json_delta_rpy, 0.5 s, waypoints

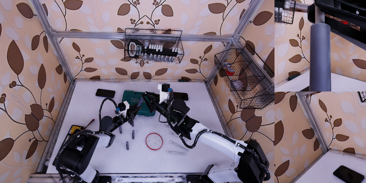R 340 26 336, 70 71 4, 66 -63 -40, 19. L 321 63 254, 52 -82 25, -84 -53 2, 13. Camera -107 92 909, 63 -3 -77, -2 -100 3

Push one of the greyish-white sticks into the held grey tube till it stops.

{"right": {"position": {"x": -1.2, "y": -1.1, "z": 4.4}, "rotation": {"roll": 0.4, "pitch": -0.4, "yaw": -0.2}, "grip": 0.19}, "left": {"position": {"x": -0.5, "y": 0.2, "z": 1.6}, "rotation": {"roll": -0.1, "pitch": -0.3, "yaw": 0.0}, "grip": 0.00}}
